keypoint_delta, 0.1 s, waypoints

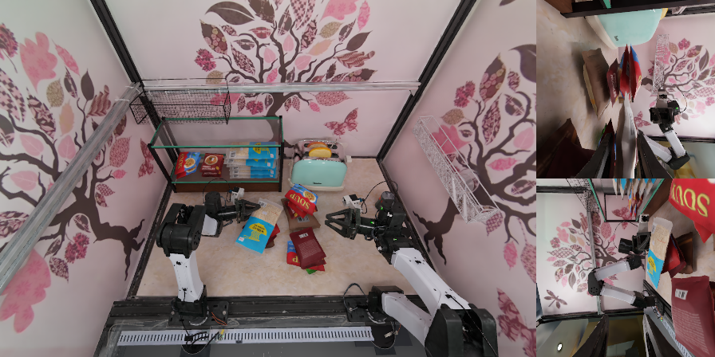R 201 653 358, -96 9 25, 9 100 -3, 37. L -54 773 479, 97 8 22, 10 -99 -4, 25. Camera 883, -1 77 64, 100 1 0

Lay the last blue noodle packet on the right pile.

R500500501500506498500497499 L500497500500506500500497499
